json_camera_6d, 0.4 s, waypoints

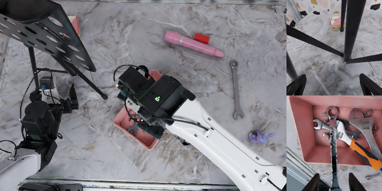R 40 71 603, 3 27 96, 53 -82 21, 47. L -289 -27 723, -8 -74 66, 99 -2 11, 93. Camera 755, -1 -26 -97
{"right": {"position": [0.040, 0.071, 0.603], "rotation": [-0.845, -0.508, 0.166, 0.534, -0.819, 0.211], "gripper": 0.047}, "left": {"position": [-0.289, -0.027, 0.723], "rotation": [0.070, -0.667, -0.741, 0.994, -0.016, 0.108], "gripper": 0.093}}

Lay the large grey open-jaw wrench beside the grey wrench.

{"right": {"position": [0.043, 0.081, 0.631], "rotation": [-0.846, -0.507, 0.162, 0.532, -0.820, 0.210], "gripper": 0.048}, "left": {"position": [-0.289, -0.027, 0.723], "rotation": [0.070, -0.667, -0.742, 0.994, -0.016, 0.108], "gripper": 0.093}}
